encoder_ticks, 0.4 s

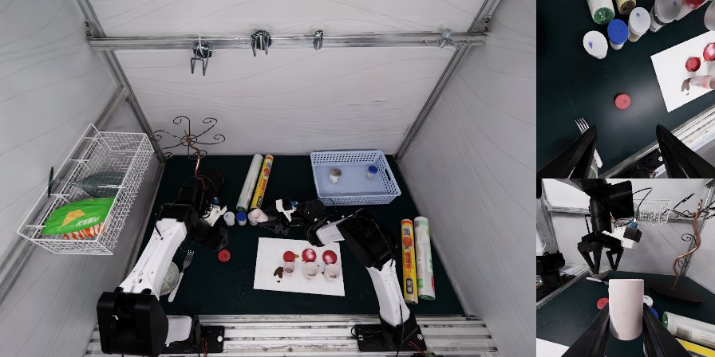R joints 32 131 64 78 -61 6, 341 86 143, -7 99 10, 100 6 6, 36. L joints -5 79 65 -63 16 21, 271 240 139, 18 -28 -94, -47 -87 17, 77. Camera -83 62 905, 62 0 -78, -1 -100 -1
2413,3539,2780,2940,1352,2120,36,1997,2947,2790,1326,2225,2286,77

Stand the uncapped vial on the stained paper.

2413,3539,2780,2940,1352,2120,23,1948,2980,2953,1292,2378,2206,80
